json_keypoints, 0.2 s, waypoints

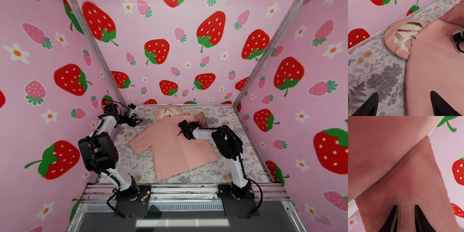R 456 -146 80, 72 -63 -30, 61 37 70, 25. L 445 331 177, 56 -59 -59, -71 -70 3, 73. Camera -52 63 799, 64 0 -77, -1 -100 0
{"right": {"points": [370.0, -71.1, 116.3, 442.8, -154.3, 64.6, 470.2, -137.9, 96.0]}, "left": {"points": [377.8, 401.6, 247.6, 411.6, 298.3, 178.5, 477.9, 363.9, 176.0]}}

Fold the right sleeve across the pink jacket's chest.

{"right": {"points": [364.1, -54.5, 135.0, 435.2, -123.4, 63.1, 465.9, -110.9, 97.3]}, "left": {"points": [377.7, 401.5, 247.6, 411.3, 298.0, 178.6, 478.3, 364.2, 176.2]}}
